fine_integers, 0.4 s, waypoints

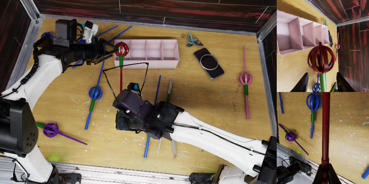R 197 51 159, 23 47 -85, 4 -88 -47, 11. L 452 92 191, 34 -81 -48, -9 -53 84, 49. Camera 1 6 846, 40 -2 -92, 0 -100 2
19738,5116,15945,-26271,186,-3184,1083,45173,9230,19089,20910,1079,4242,4900

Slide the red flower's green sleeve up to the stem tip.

24624,4676,12400,-28813,340,-6704,848,42756,10765,21028,20785,908,3242,5006
